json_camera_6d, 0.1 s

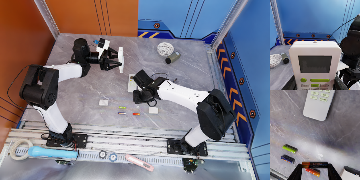R 20 51 859, -30 27 92, 94 -8 33, 42. L -76 -150 775, 100 7 -2, -7 84 -53, 54. Camera 842, 1 -50 -86
{"right": {"position": [0.020, 0.051, 0.859], "rotation": [-0.163, -0.960, 0.229, 0.941, -0.081, 0.329], "gripper": 0.042}, "left": {"position": [-0.076, -0.150, 0.775], "rotation": [0.021, -0.531, -0.847, -0.067, 0.845, -0.531], "gripper": 0.054}}

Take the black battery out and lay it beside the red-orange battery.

{"right": {"position": [0.017, 0.069, 0.864], "rotation": [-0.044, -0.918, 0.394, 0.991, 0.010, 0.133], "gripper": 0.040}, "left": {"position": [-0.076, -0.150, 0.775], "rotation": [0.021, -0.531, -0.847, -0.067, 0.844, -0.531], "gripper": 0.013}}
